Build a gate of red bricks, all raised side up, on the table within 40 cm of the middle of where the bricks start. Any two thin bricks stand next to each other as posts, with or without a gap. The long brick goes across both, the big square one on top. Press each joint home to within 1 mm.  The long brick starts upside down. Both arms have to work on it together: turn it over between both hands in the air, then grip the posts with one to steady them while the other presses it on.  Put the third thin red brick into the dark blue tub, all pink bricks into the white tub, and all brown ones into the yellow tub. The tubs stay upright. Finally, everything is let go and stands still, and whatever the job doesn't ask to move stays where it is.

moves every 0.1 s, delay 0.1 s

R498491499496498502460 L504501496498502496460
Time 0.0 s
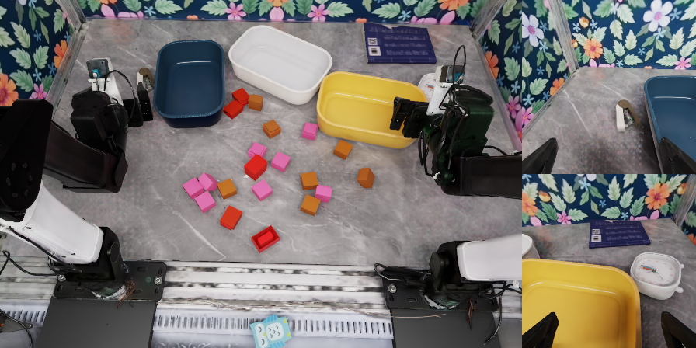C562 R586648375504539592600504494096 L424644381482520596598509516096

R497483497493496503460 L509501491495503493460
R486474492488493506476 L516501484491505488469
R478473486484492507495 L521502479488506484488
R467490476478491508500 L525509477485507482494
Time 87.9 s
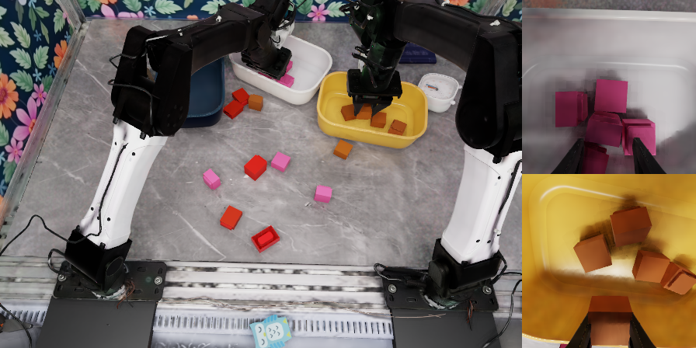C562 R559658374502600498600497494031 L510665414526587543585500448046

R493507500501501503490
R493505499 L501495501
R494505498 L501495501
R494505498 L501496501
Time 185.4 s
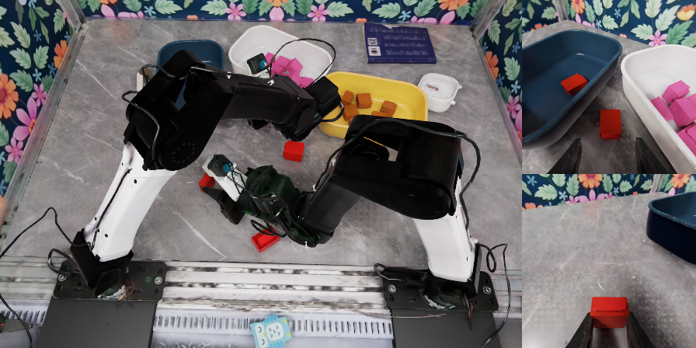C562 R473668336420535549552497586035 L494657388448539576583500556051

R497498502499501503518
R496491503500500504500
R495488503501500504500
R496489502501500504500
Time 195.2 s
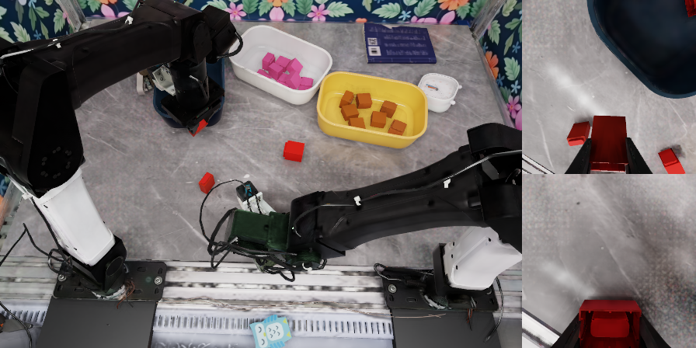C562 R503672307478592533584500555047 L468647356493600504567501574031

R501485500 L498497463485491477490
R501470500 L500499467486492478490
R501465500 L503499476489495482490
R497455501 L505503480490495482490
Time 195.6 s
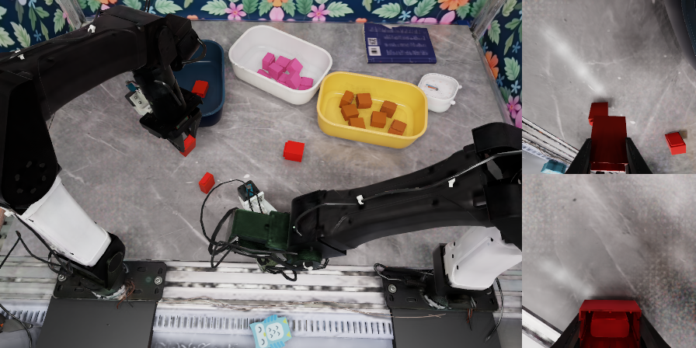C562 R504668306480592533584499555047 L463648345514598487557503582031

R498455501 L507506483491495481490
R500465500 L506505487493496484490
R502476500 L508507494497498487490
R502486500 L510509499501500491490
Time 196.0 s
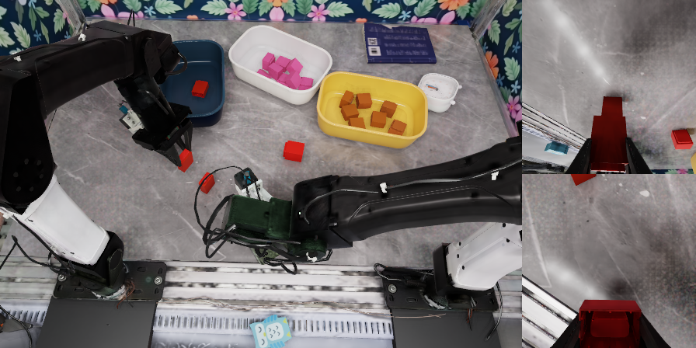C562 R503659307479592533584500555047 L462652341526594479552505585031

R501489500 L509513499501500493490
R498488500 L507512500501500494490
R496488500 L507510502501500495490
R496488500 L506509503501500496490
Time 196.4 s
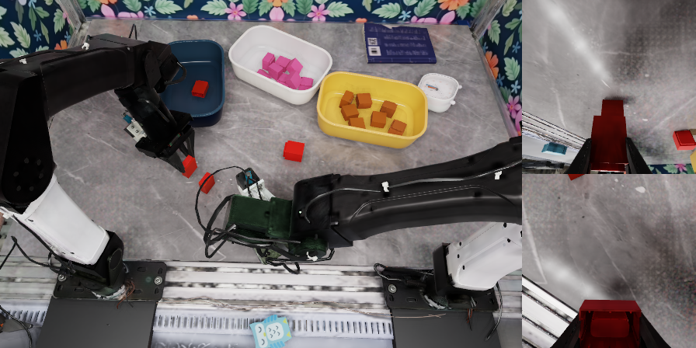C562 R504660307481592533584498555047 L463656339530593479552503586031

R495488500501501503490 L506509502501500497490
R496490500 L506508501500500497490
R498495500 L505508500
L506508500
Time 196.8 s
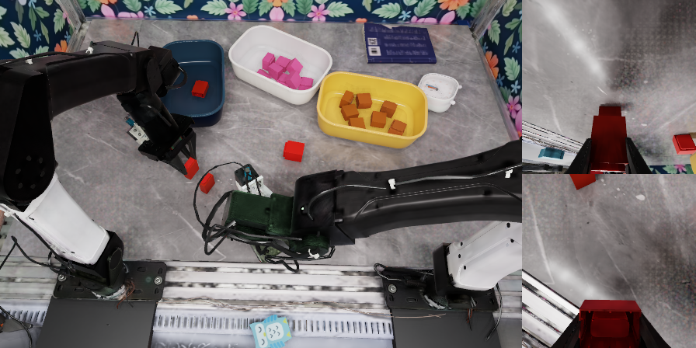C562 R503657307479592533584500555047 L464659340530593480552502586031

L505506499
L505503500
L505500499
L505500499
